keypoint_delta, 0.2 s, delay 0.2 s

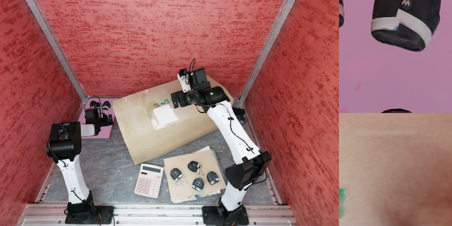R 65 541 548, -31 66 68, 91 0 41, 90. L -421 853 662, -10 59 80, 99 0 13, 90. Camera 878, 1 77 64, 100 -1 0

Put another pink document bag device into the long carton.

R500500500496500498504500502 L500500500441499493558499508
